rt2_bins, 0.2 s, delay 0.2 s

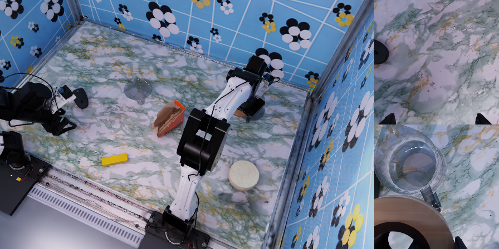R 456 -374 139, 33 -16 -93, -41 -91 1, 29. L 170 186 130, 51 -25 -82, -42 -91 2, 75. Camera -190 -422 1011, 49 21 -85, 40 -92 0

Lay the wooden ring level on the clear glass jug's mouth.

0 137 124 130 128 128 128 193 121 108 121 131 133 110 71
